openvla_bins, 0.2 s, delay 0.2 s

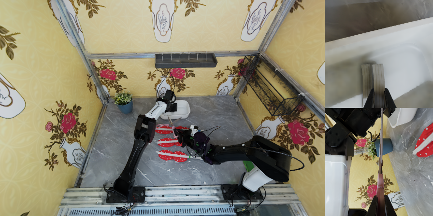R 80 137 797, -67 -41 62, 1 82 57, 9. L 90 11 1073, 38 20 90, 92 1 -39, 12. Camera 851, -2 -66 -75

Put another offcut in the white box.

128 128 128 128 128 128 0 128 128 128 128 128 128 0
